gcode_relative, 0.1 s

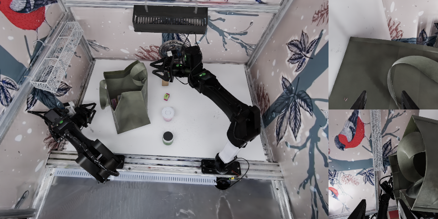R 348 56 361, 19 97 -15, -4 -15 -99, 45. L 227 369 178, 85 -34 -39, 30 -28 91, 47. Camera -190 -19 944, 49 3 -87, 5 -100 0

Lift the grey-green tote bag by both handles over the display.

T2 G91 G1 X0.0 Y0.0 Z0.0 A0.0 B0.0 C0.0 S47.6
